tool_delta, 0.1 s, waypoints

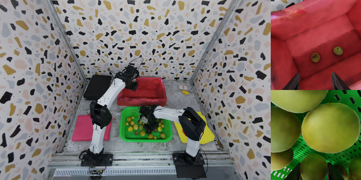R 127 859 306, -1 98 -21, 79 14 60, 42. L -9 669 589, 22 86 46, 91 0 -42, 55. Camera 891, 1 77 64, 100 -2 0

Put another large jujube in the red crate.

R503502469498502500495 L449513474502488504501
